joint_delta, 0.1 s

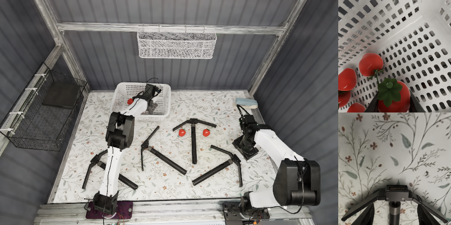R joints -1 84 55 -56 9 60, 253 -330 85, 7 -15 -99, -88 -48 1, 58. L joints -16 141 115 -29 -12 22, 594 172 40, 58 5 -81, -45 -81 -37, 34. Camera -122 60 912, 60 -2 -80, 0 -100 2

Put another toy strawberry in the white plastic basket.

R500500500500500500501 L499502494520500504494
